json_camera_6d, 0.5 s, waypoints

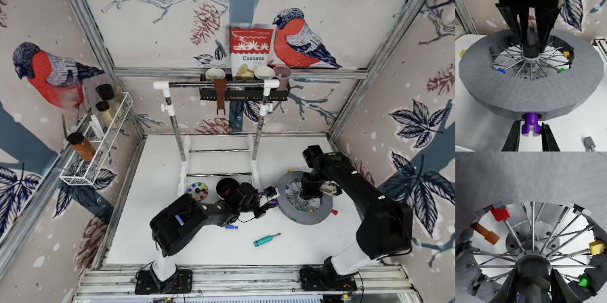R 329 179 845, -3 62 78, -15 77 -62, 32. L 191 217 839, 89 7 44, 24 77 -60, 19. Camera 894, 1 -63 -77
{"right": {"position": [0.329, 0.179, 0.845], "rotation": [0.989, 0.131, -0.069, -0.145, 0.774, -0.616], "gripper": 0.032}, "left": {"position": [0.191, 0.217, 0.839], "rotation": [0.379, -0.641, -0.668, 0.241, 0.765, -0.597], "gripper": 0.019}}

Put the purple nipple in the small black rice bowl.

{"right": {"position": [0.329, 0.181, 0.845], "rotation": [0.989, 0.128, -0.068, -0.143, 0.770, -0.622], "gripper": 0.000}, "left": {"position": [0.162, 0.226, 0.832], "rotation": [0.379, -0.641, -0.668, 0.241, 0.765, -0.597], "gripper": 0.000}}
